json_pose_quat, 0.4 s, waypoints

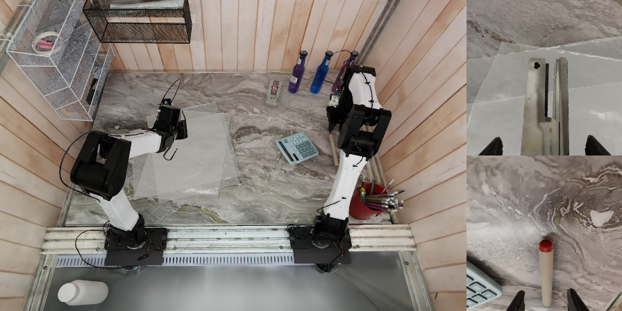R 397 -414 63, -20 0 -98, -1 -100 0, 32. L 419 216 47, 69 6 -72, 9 -100 0, 69. Camera -165 -12 924, 46 -1 -89, -1 -100 0
{"right": {"position": [0.397, -0.414, 0.063], "rotation": [0.001, -0.995, 0.004, 0.100], "gripper": 0.032}, "left": {"position": [0.419, 0.216, 0.047], "rotation": [0.018, -0.926, -0.043, -0.374], "gripper": 0.069}}

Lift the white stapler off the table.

{"right": {"position": [0.396, -0.414, 0.077], "rotation": [0.003, -0.996, 0.003, 0.091], "gripper": 0.033}, "left": {"position": [0.426, 0.215, 0.034], "rotation": [0.016, -0.928, -0.031, -0.370], "gripper": 0.070}}
